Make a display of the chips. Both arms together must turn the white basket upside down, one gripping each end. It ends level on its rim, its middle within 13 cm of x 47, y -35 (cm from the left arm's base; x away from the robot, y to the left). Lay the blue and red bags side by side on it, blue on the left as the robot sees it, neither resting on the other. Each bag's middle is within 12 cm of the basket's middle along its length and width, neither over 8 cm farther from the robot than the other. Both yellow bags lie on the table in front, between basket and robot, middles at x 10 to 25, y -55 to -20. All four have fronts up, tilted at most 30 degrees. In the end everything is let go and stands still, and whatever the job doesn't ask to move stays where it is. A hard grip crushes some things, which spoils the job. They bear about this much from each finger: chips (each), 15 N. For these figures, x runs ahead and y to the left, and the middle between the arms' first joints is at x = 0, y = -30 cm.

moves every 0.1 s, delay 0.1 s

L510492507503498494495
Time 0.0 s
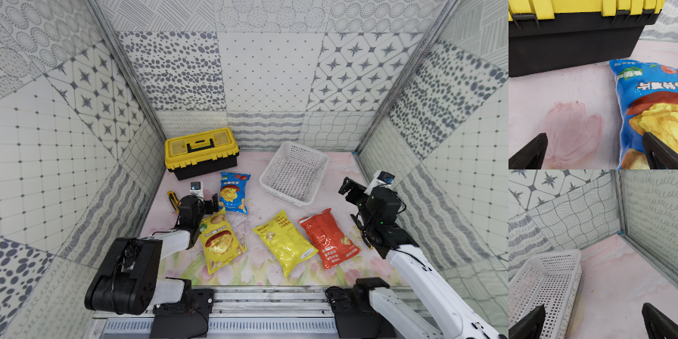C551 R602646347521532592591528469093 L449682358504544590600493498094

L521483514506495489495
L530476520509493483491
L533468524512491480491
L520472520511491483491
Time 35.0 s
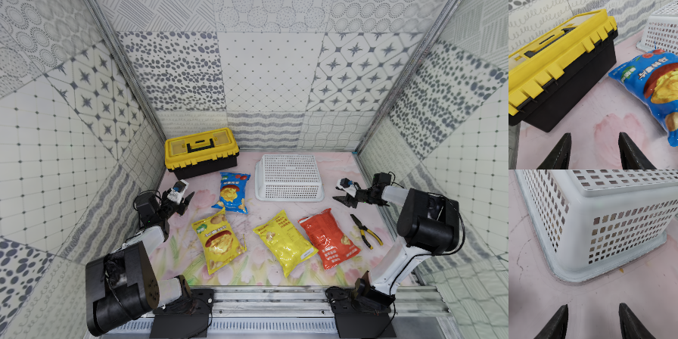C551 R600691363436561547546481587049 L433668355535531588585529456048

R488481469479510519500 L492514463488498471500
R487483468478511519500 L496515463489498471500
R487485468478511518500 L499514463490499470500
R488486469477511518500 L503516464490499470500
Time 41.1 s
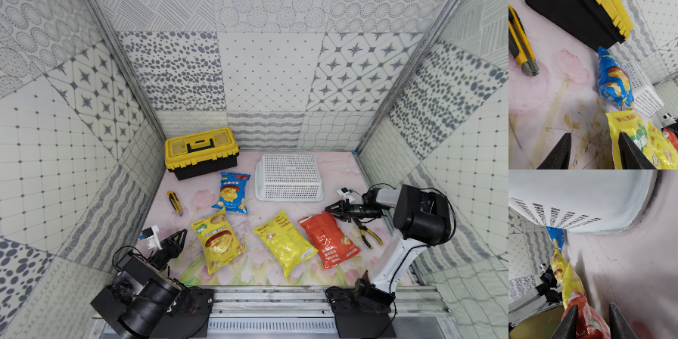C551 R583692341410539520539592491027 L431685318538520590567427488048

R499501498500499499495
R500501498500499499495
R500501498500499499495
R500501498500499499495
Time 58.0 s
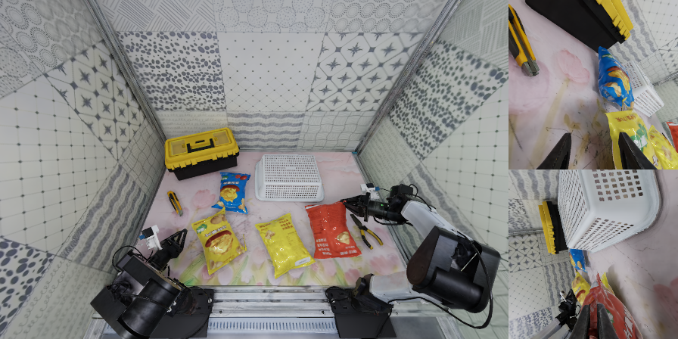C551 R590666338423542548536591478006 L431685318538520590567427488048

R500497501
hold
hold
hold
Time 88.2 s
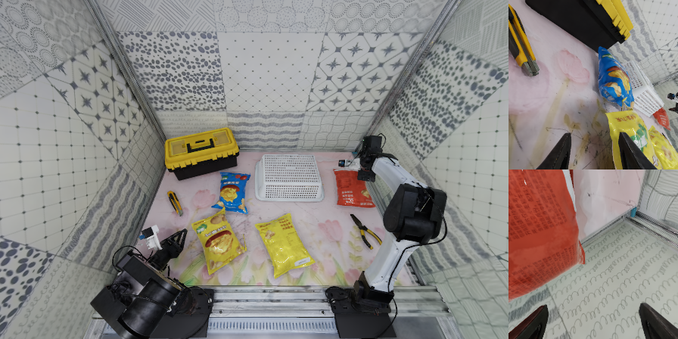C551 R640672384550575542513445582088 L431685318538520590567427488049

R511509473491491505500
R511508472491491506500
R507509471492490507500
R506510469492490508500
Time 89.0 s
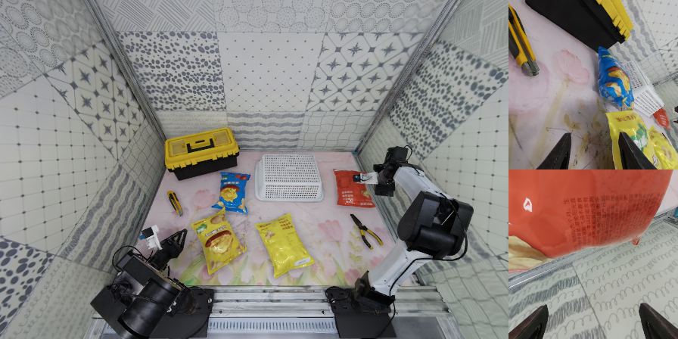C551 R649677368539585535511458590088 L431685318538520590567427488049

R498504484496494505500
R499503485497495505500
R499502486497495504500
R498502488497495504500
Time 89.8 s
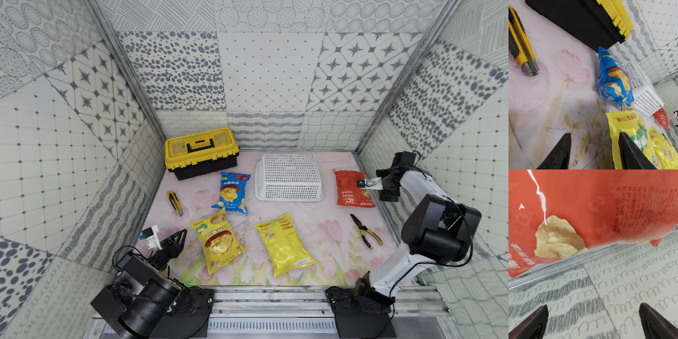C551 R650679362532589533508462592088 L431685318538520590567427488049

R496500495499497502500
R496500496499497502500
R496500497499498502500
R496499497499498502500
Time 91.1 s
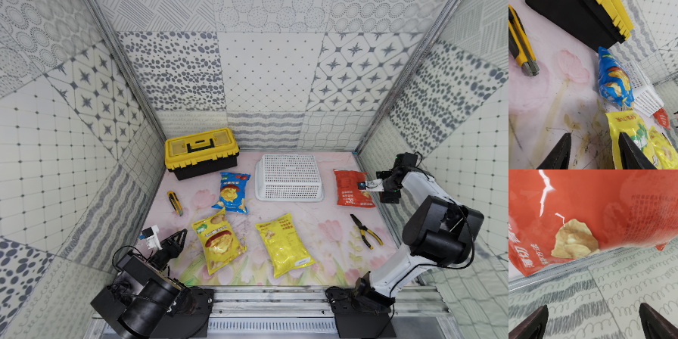C551 R649679360528590533507464593088 L431685318538520590567427488049

R508524514502495511500
R507533517501495511500
R503537519500496508500
R501535521501497504500
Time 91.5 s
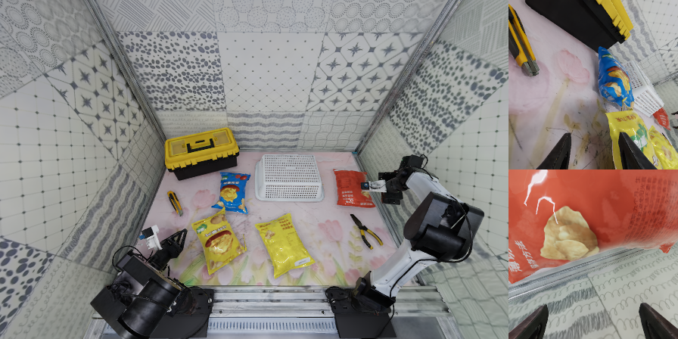C551 R651686362518592534508464593088 L431685318538520590567427488049

R497525520502498501500
R494518518503498500500
R491513509502504504500
R487513502500509508500
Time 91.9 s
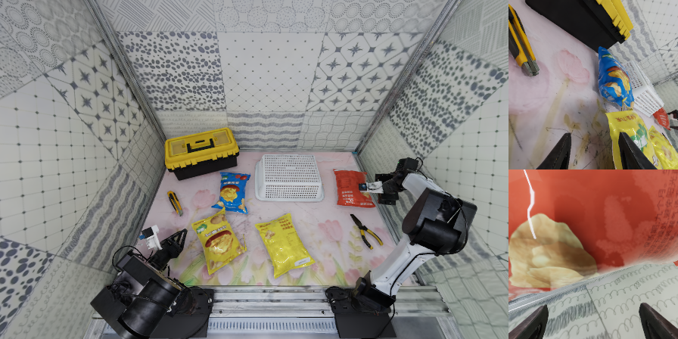C551 R652690365518591537507461592088 L431685318538520590567427488049

R485515494498513511500
R483515490497516513500
R481514488496517514500
R479512488496518514500
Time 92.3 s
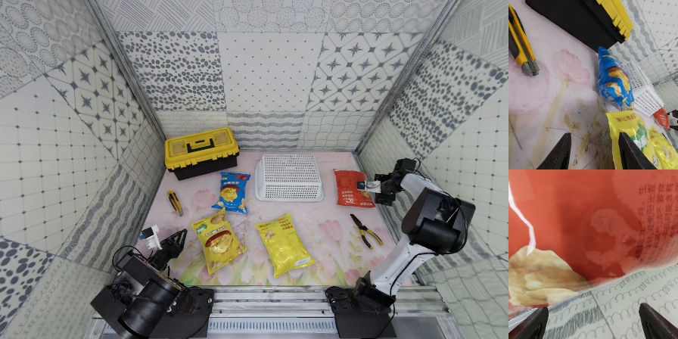C551 R650691364515593535520463591088 L431685318538520590567427488049

R479509489497519513500
R478508489497519513500
R479505490497519513500
R480504490498519512500
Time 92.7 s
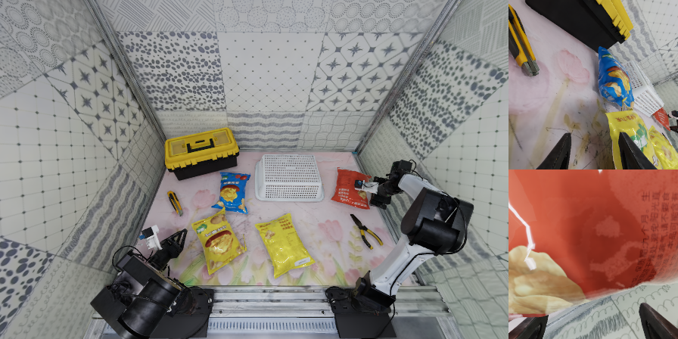C551 R645694361511595529538469587088 L431685318538520590567427488049

R481504491498520512500
R480505490498520513500
R480505492499519514500
R479505492499518515500
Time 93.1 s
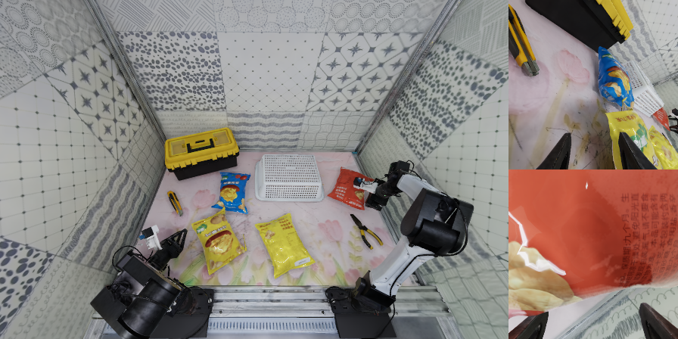C551 R642694358507596527556474579088 L431685318538520590567427488049

R479505494500518515500
R479504495500518515500
R478504495501518514500
R478504497501518514500
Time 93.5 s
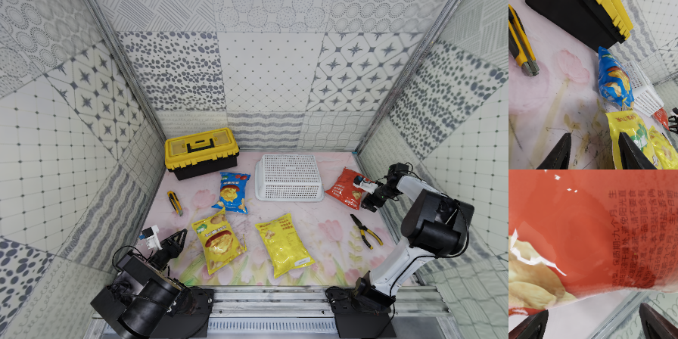C551 R638695356500597526571482568088 L431685318538520590567427488049

R477503499501519513500
R479502502502519512500
R479502504502520512500
R480502505503520511500
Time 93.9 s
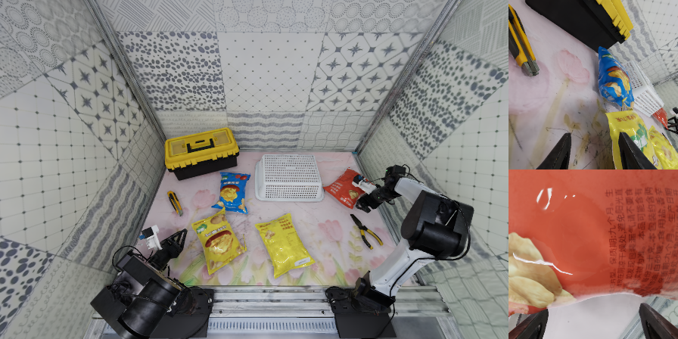C551 R632696354494596526583490555088 L431685318538520590567427488049

R480502508503520511500
R480502510503520511500
R481501513503521510500
R481501515503521509500
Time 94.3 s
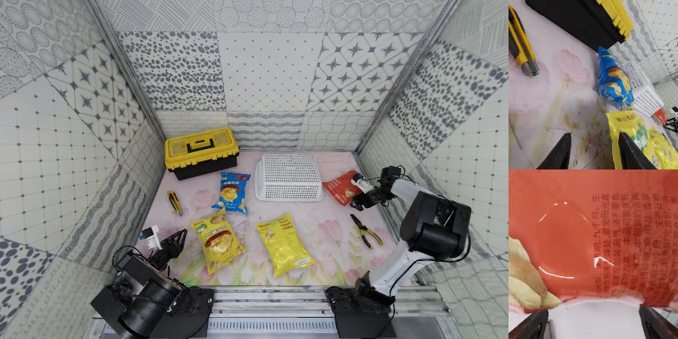C551 R628697355491595528592497539088 L431685318538520590567427488049

R482500517503522507500
R483499519503522505500
R485499520503523503500
R488500521502524501500
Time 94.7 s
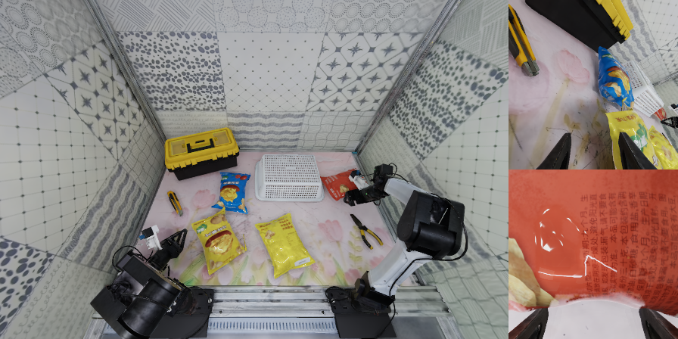C551 R622697359491595531598502522088 L431685318538520590567427488049

R491500523502524500500
R494501525502525499500
R498500530502523499500
R501503534502522499500
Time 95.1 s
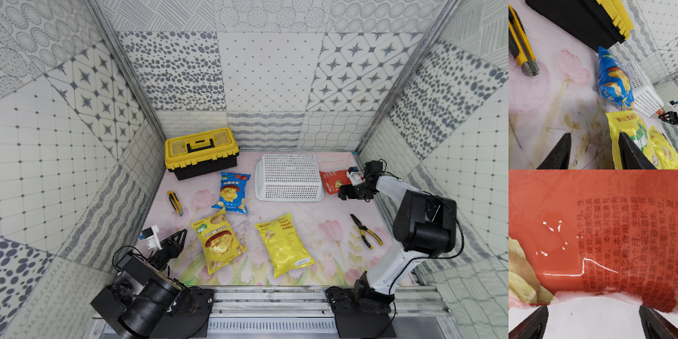C551 R617696364497594533600503502088 L431685318538520590567427488049

R504506534501519499500
R504509531499518499500
R502503514499513499500
R499498498498509499500
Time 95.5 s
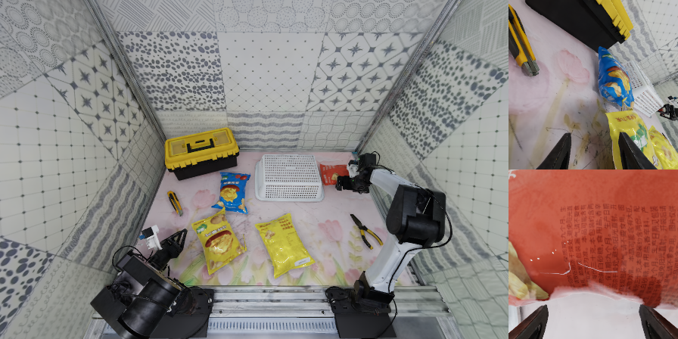C551 R618694374502593535599503487088 L431685318538520590567427488049

R496485484498506499500
R494472479499504499500
R493459477500503498500
R492456477
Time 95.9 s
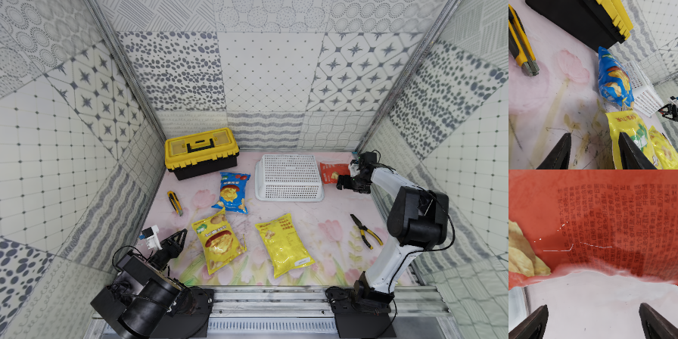C551 R617687370504594535598503482088 L431685318538520590567427488049

R492462474
R492469473497502499500
R495483481497502500500
R497493489497502499500
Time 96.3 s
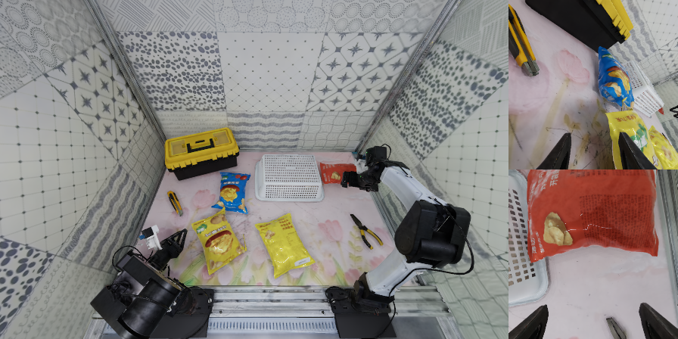C551 R615675363504593536598502482088 L431685318538520590567427488049

R498501496498502499500
R499503499
R499502502
R499502502
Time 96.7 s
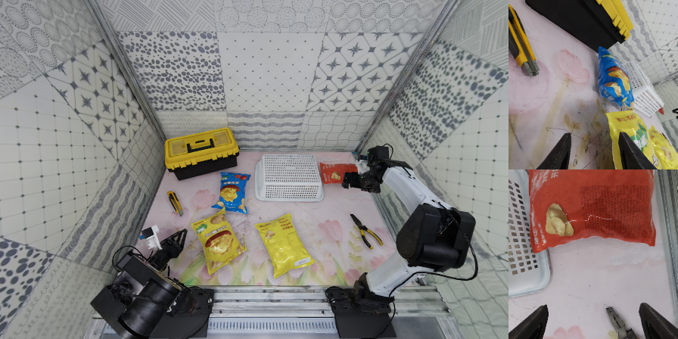C551 R614674361504594534598502482088 L431685318538520590567427488049

R500501502
R501501502
R501501501
R501501501
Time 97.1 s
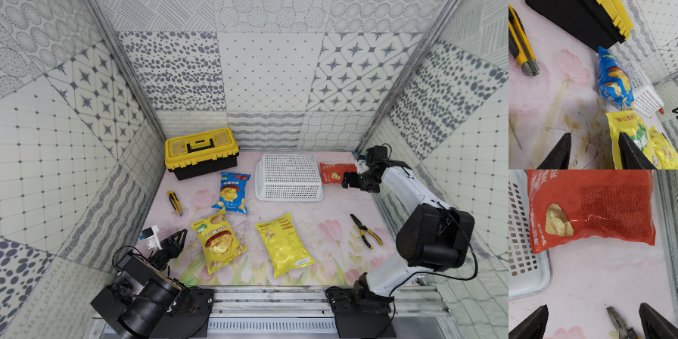C551 R614674361505594534598501481088 L431685318538520590567427488049

R500501502
R500501502
R500501502
R503505510504506499500
R506509517509512498500
R508513522513517497500
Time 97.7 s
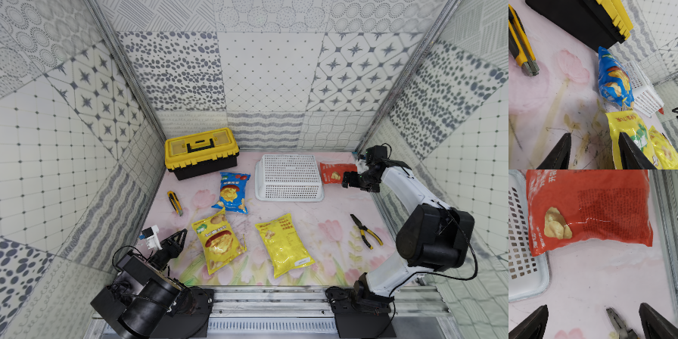C551 R614674363507593536598501478088 L431685318538520590567427488049

R510514523514520497500
R511509525517522498500
R512506527519522498500
R512506525520522499495
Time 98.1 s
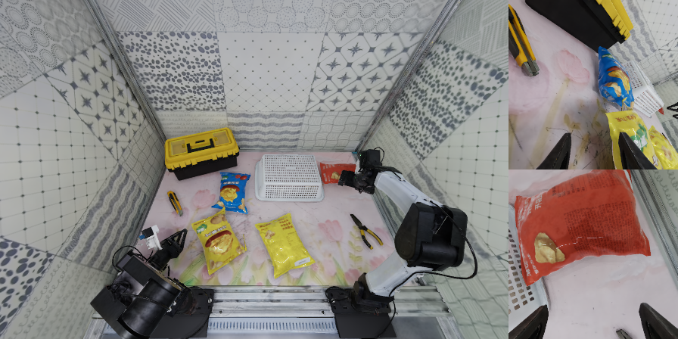C551 R616678368518587546591502459088 L431685318538520590567427488049

R512505523520522500495
R512503521521522501495
R512502520522522501495
R511501517522522502495
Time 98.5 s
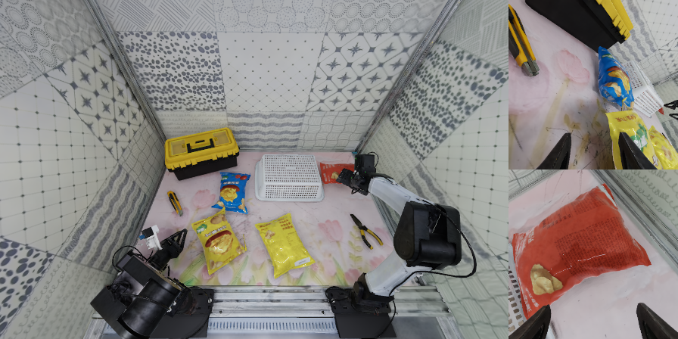C551 R618680373528578556582511443080 L431685318538520590567427488049

R511500516523521502495
R511499513523521503495
R512499510524520503495
R512500508524520504495
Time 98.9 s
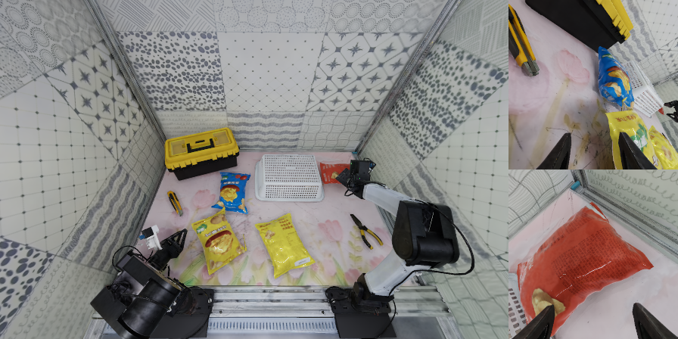C551 R620682376538567564570525433073 L431685318538520590567427488049

R512500505524520504495
R512500504524519504495
R512500501525519505495
R513500500526518505495
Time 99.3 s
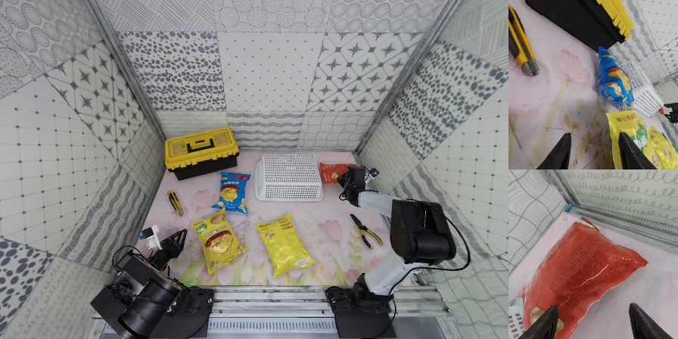C551 R622684376547556569556541428066 L431685318538520590567427488049

R513500499526518506495
R514500498527517506495
R513500497528516506495
R513500493527515506495
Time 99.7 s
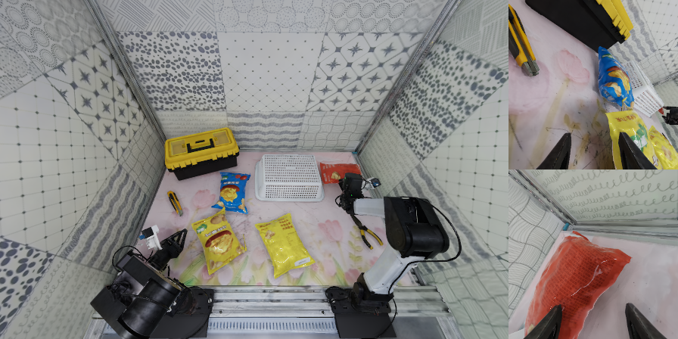C551 R625687374554545571544557431060 L431685318538520590567427488049

R513499492526513505495
R511495493523511504495
R510493494520509503495
R509492494517508502495
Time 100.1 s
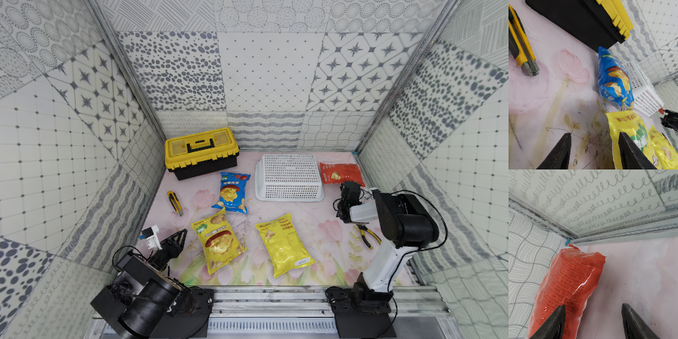C551 R627689371560533573532574440052 L431685318538520590567427488049

R508494493514507502495
R508498491512506502495
R508500490511506502500
R507501491509505502500
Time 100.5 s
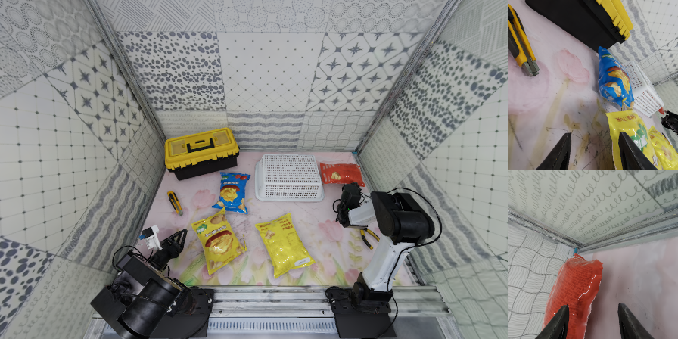C551 R628688370563525573527581448046 L431685318538520590567427488049

R506500493506504501500
R505499496504503500500
R505500496502503499500
R505502496
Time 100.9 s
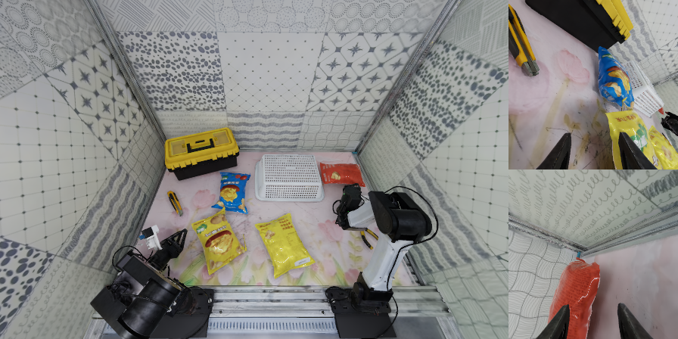C551 R629687369564522573525584452046 L431685318538520590567427488049

R505504496
R504504496
R502502497
hold
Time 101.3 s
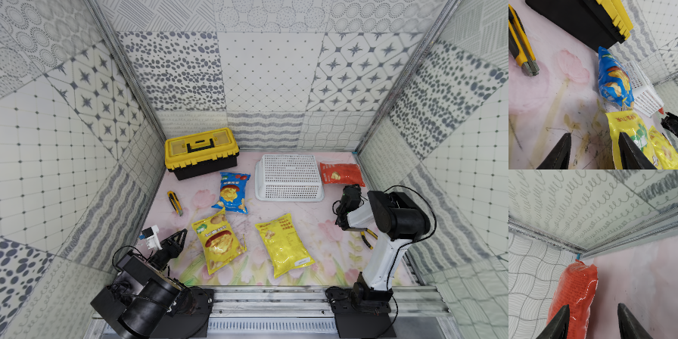C551 R629688368565522572525584452046 L431685318538520590567427488049

hold
hold
hold
R503501502505502506500
R505503504510504511500
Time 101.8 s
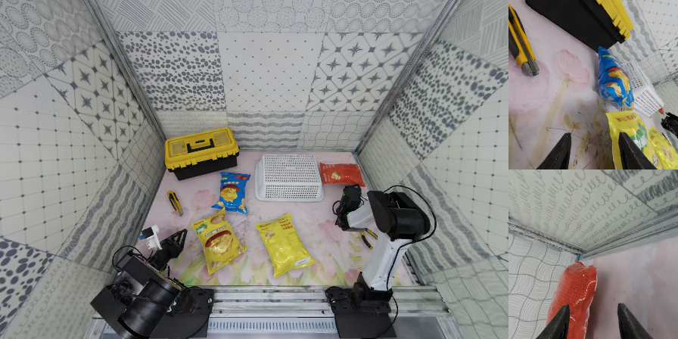C551 R630688368566521572524585452046 L431685318538520590567427488049

R507504506514505516500
R509503508517506518500
R511499512520507519500
R511499515521506520500
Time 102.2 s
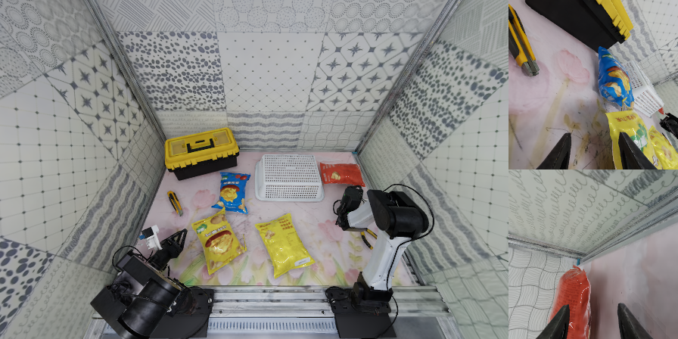C551 R632690368567522570511591460046 L431685318538520590567427488049

R512499518520505518500
R512499519518504516500
R511498519515503513500
R506497515511501509500
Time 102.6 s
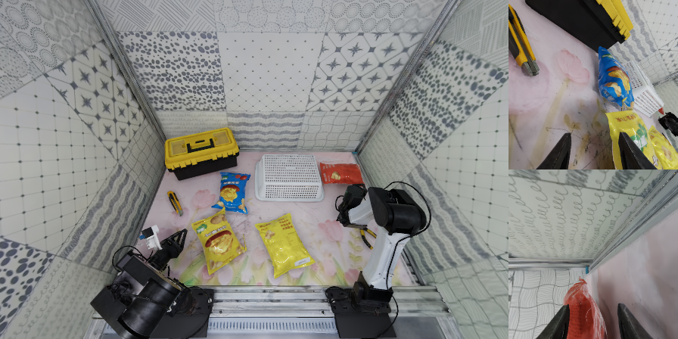C551 R637690372570520569495597477046 L431685318538520590567427488049

R504498513507500506500
R503500512504499503500
R505500512503498502500
R506500512502498502500
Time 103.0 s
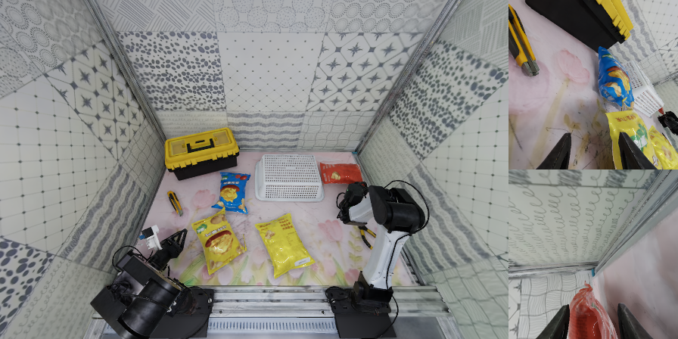C551 R639690374570519568490598483046 L431685318538520590567427488049

R506498513
R505498514502498501500
R502500512
R500502508
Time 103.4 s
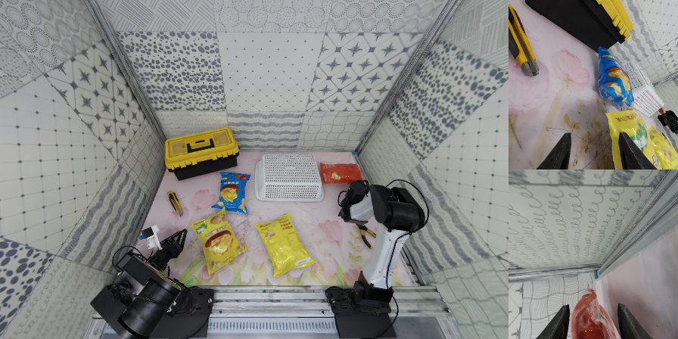C551 R641690376571518569489598485046 L431685318538520590567427488049

R499502506
R499500506
R499500506
R499500506
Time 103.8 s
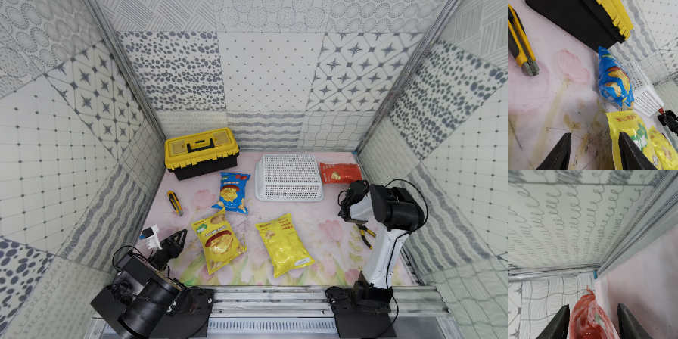C551 R641690377570518569489598485046 L431685318538520590567427488049

R499500505
R499501503
R500502501
hold
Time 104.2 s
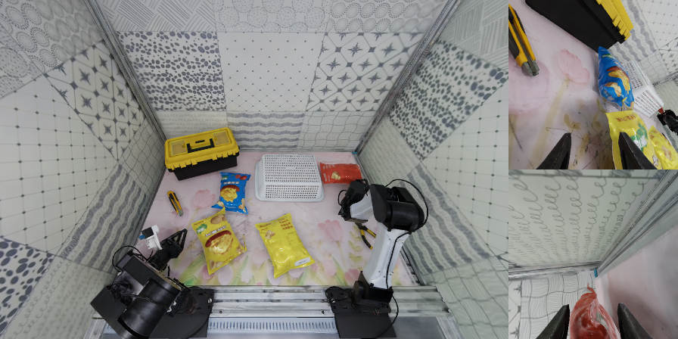C551 R641690378569518570489598485046 L431685318538520590567427488049

hold
hold
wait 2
R500499500500500500495
R500499500500500500495
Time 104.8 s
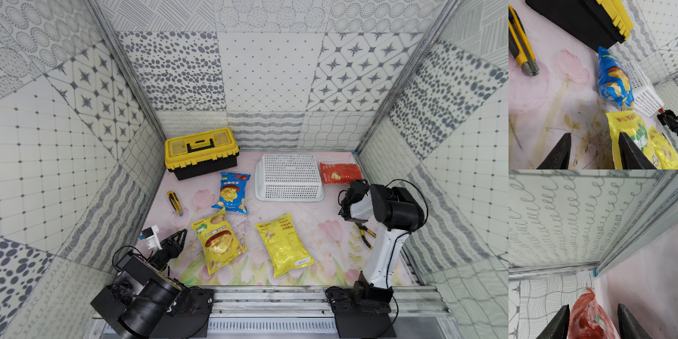C551 R641690378569519570489598485044 L431685318538520590567427488049

R500499500500500500495
R500499500501500500495
R500499500501500500495
R500499500501500500495
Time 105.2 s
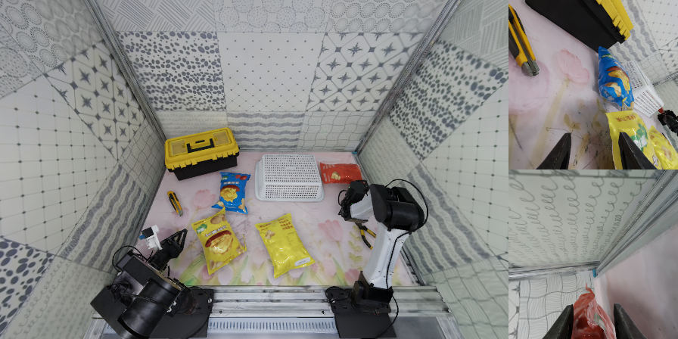C551 R641690378569519570489598485037 L431685318538520590567427488049

R500499500500500500495
R500499500500500500495
R500499500500500500495
R500499500500500500495
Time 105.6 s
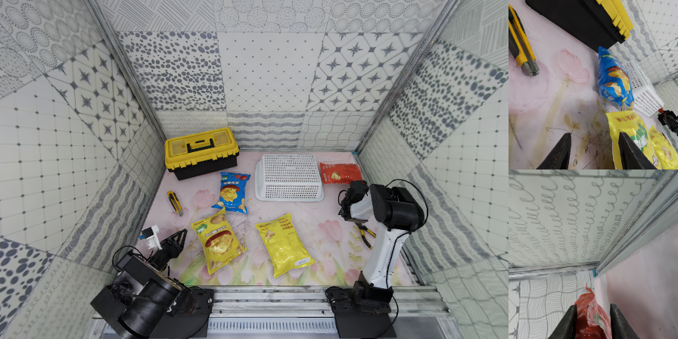C551 R641690378569519570489598485030 L431685318538520590567427488049

R500499500500500500495
R500499500500500500495
R500499500500500500495
R500499500500500500495
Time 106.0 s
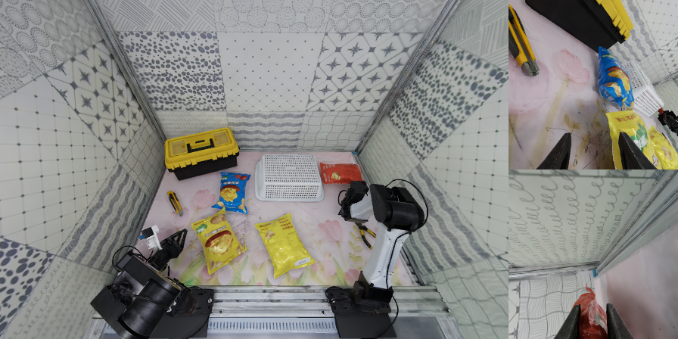C551 R641690378569519570489598485024 L431685318538520590567427488049

R500499500500500500495
R500499500500500500495
R500499500500500500495
R500499500500500500495
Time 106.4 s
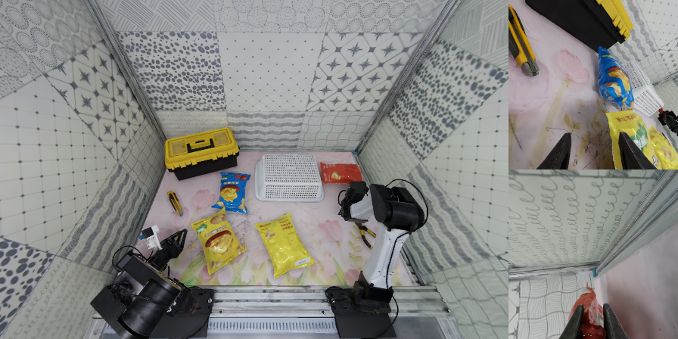C551 R641690378569519570489598485018 L431685318538520590567427488049

R499499500500500500495
R499499500500500500495
R499499500500500500495
R500499500500500500495
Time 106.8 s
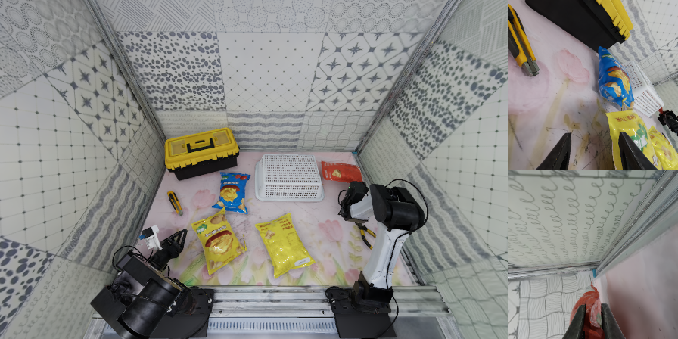C551 R641690378569519570488598485014 L431685318538520590567427488049

R500500500500500499495
R500500500500500499507
hold
hold
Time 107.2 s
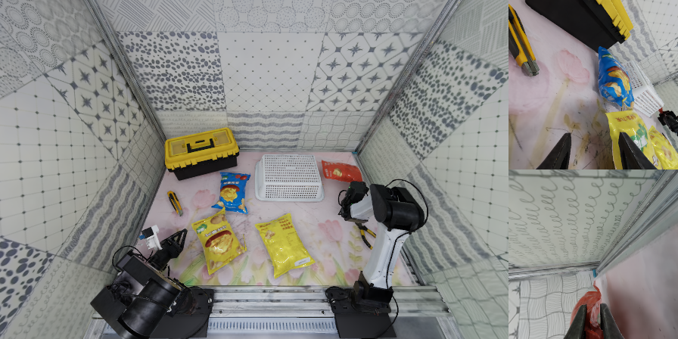C551 R641690378569519570488598485012 L431685318538520590567427488049

hold
hold
hold
hold
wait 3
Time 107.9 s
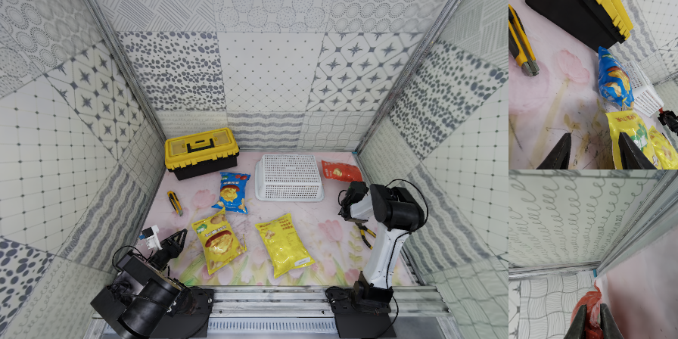C551 R641690378569518570489598485012 L431685318538520590567427488049

hold
hold
hold
hold
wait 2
